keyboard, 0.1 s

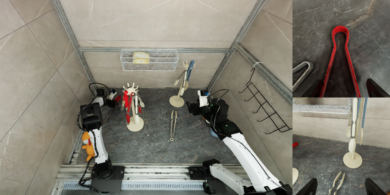R 292 570 445, -26 35 90, 96 4 26, 74. L -287 859 657, 32 78 55, 88 -3 -47, 68. Camera 885, 1 77 64, 100 -1 0

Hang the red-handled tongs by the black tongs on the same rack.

R> d3 e1 L> f1
